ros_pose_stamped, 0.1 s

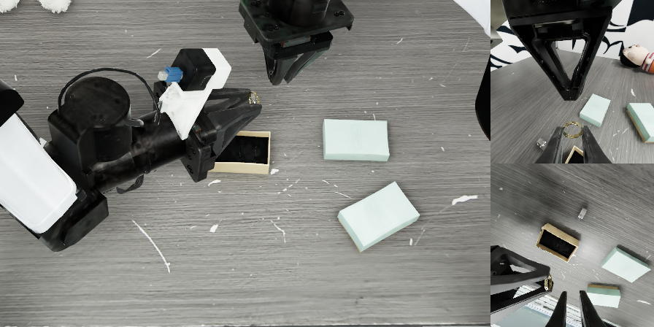R 301 -36 140, -16 13 -98, 41 -90 -18, 15. L 275 3 112, 51 -85 -14, -86 -51 1, 17. Camera -122 14 733, 46 -2 -89, 0 -100 2
right_pose: {position: {x: 0.3009, y: -0.0361, z: 0.1403}, orientation: {x: -0.971, y: -0.215, z: 0.063, w: 0.079}}
right_gripper: {position: 0.0148}
left_pose: {position: {x: 0.2747, y: 0.0033, z: 0.1118}, orientation: {x: 0.659, y: -0.371, z: 0.567, w: 0.326}}
left_gripper: {position: 0.0175}

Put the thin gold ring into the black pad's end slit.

right_pose: {position: {x: 0.2982, y: -0.0220, z: 0.1632}, orientation: {x: -0.962, y: -0.248, z: 0.027, w: 0.113}}
right_gripper: {position: 0.0141}
left_pose: {position: {x: 0.2785, y: 0.0005, z: 0.1199}, orientation: {x: 0.646, y: -0.370, z: 0.579, w: 0.332}}
left_gripper: {position: 0.0128}
